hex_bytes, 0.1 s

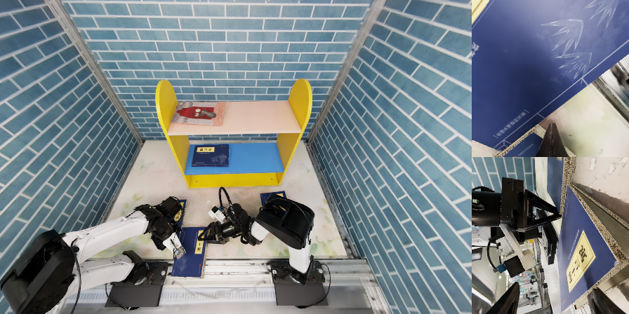R -123 736 166, -92 27 -28, 27 96 6, 67. L -264 784 169, 12 99 -12, -70 0 -71, 0. Camera 801, 1 77 64, 100 -1 0

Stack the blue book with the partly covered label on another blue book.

8147E88587F87FC80D42B800800800800800800FFF
